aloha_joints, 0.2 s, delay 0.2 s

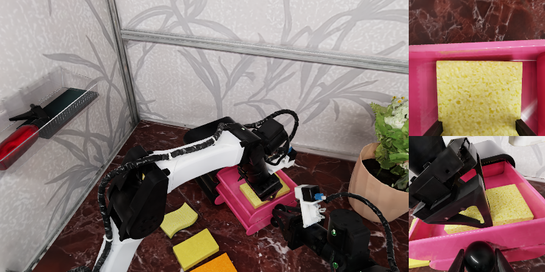R joints 32 83 28 36 -15 7, 321 -59 149, 65 69 -31, 67 -72 -20, 30. L joints -37 119 107 -55 4 8, 387 -7 148, 27 -29 -92, -73 -69 0, 62. Camera -110 29 760, 72 20 -66, 27 -96 0
[-0.653, 2.081, 1.875, -0.955, 0.064, 0.145, 0.66, 0.552, 1.451, 0.489, 0.634, -0.257, 0.130, 0.32]

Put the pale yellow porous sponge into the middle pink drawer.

[-0.647, 2.084, 1.985, -1.066, 0.067, 0.151, 0.62, 0.552, 1.451, 0.489, 0.634, -0.257, 0.130, 0.28]
